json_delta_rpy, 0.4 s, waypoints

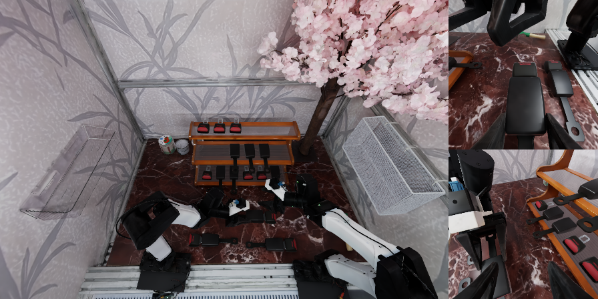R 235 -80 167, 26 86 -43, 95 -30 -1, 63. L 181 -20 89, 4 -93 -37, -100 -5 3, 46. Camera -125 51 905, 63 5 -77, 6 -100 -1

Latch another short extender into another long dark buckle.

{"right": {"position": {"x": 82.1, "y": -24.8, "z": 35.6}, "rotation": {"roll": 3.4, "pitch": -1.3, "yaw": -36.3}, "grip": 0.66}, "left": {"position": {"x": -5.7, "y": -85.3, "z": -23.2}, "rotation": {"roll": -4.9, "pitch": -2.5, "yaw": 3.7}, "grip": 0.00}}
